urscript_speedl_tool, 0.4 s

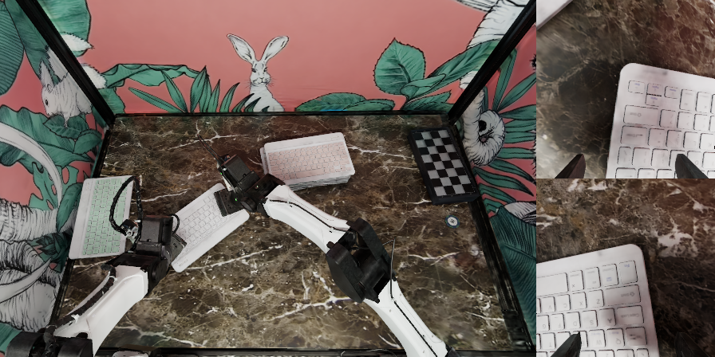R -122 831 385, -44 84 31, 83 25 51, 67. L -288 832 242, -21 88 43, 64 -21 74, 66. Camera 865, -1 88 48, 100 2 0

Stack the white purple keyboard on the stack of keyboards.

speedl(in_tool([-0.027, 0.011, 0.028, -0.02, -0.03, 0.01]), a=5) # right
rq_move(69) # right
speedl(in_tool([-0.015, -0.009, 0.021, 0.00, -0.01, 0.01]), a=5) # left
rq_move(69) # left
